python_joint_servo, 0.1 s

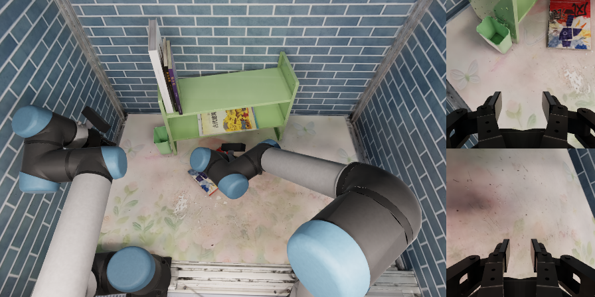R joints -143 -79 119 -114 -132 -301, 360 -69 129, 24 -66 -71, -35 -75 57, 25. L joints -175 -120 126 -114 -107 45, 338 400 306, 33 -26 -91, -67 -74 -3, 47. Camera -113 29 1000, 55 3 -83, 2 -100 -2
right.servo_j([-2.489, -1.375, 2.077, -1.995, -2.308, -5.247])
right.gripper.move(0.025)
left.servo_j([-3.049, -2.098, 2.198, -1.994, -1.862, 0.793])
left.gripper.move(0.047)

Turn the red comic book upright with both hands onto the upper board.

right.servo_j([-2.561, -1.377, 2.206, -2.337, -1.941, -5.185])
